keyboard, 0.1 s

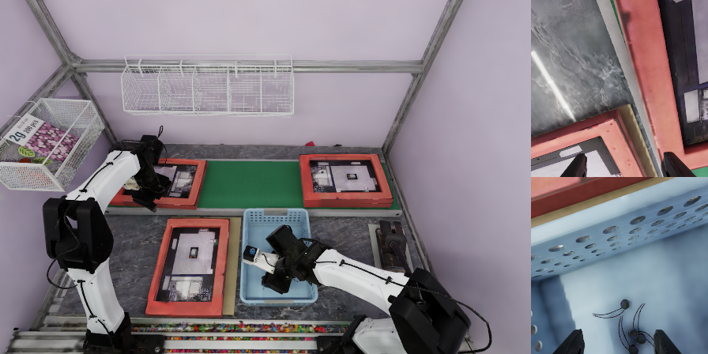R 14 815 289, -45 88 13, 32 2 95, 48. L -342 757 506, -6 100 6, 36 -4 93, 56. Camera 873, 1 78 63, 100 -1 0

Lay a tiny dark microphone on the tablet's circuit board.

R> w1 L> a6 r2 w11 i1 q2
